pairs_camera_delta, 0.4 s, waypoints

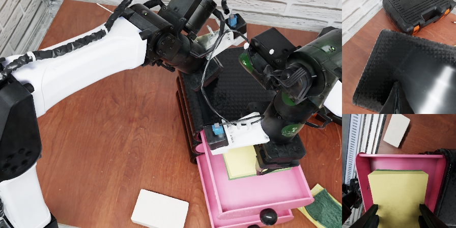R 152 72 618, -17 57 80, -18 -82 55, 57. L 89 -85 724, 55 19 81, 44 76 -48, 0. Camera 766, 1 -54 -84

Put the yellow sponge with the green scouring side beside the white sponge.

R: position x=-141 y=+48 z=-41 rotation rx=+1.1 ry=+7.5 rz=+10.9 grip=-40 | L: position x=-3 y=+8 z=+8 rotation rx=-1.6 ry=-1.5 rz=+1.0
